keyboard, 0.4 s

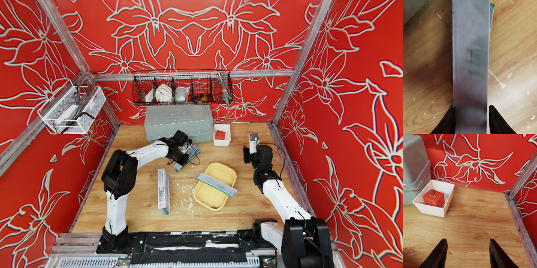R 230 663 507, 1 35 94, 99 -13 4, 49. L -129 812 526, 16 95 27, 83 2 -56, 37. Camera 859, -2 74 67, 100 3 0

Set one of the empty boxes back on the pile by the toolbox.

L> a1 f9 x5
